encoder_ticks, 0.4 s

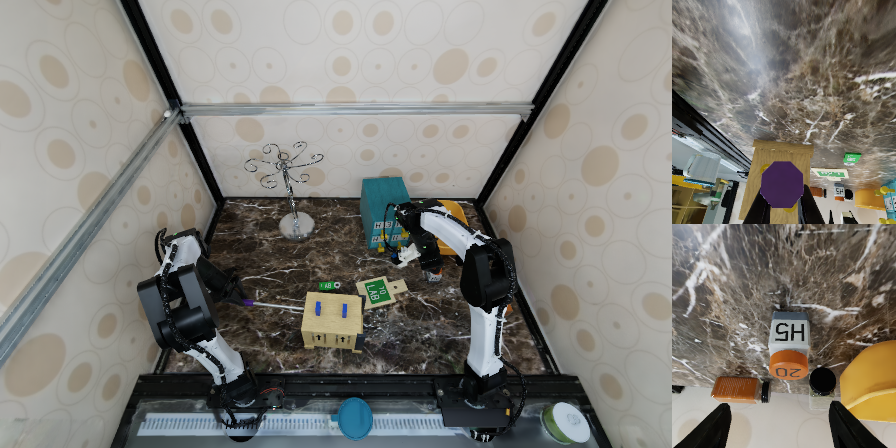R joints 20 120 101 -84 24 -69, 355 -250 109, -6 -45 -89, 100 1 -7, 66. L joints 26 99 70 -85 22 -55, 218 342 116, -15 -51 -84, 99 -10 -12, 17. Camera -137 68 883, 65 0 -76, 0 -100 1
2273,3410,3198,1091,2322,1264,66,2340,3170,2849,1076,2303,1421,17

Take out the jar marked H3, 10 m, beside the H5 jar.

2279,3246,3066,1207,2093,1265,66,2310,3140,2826,1095,2323,1388,0
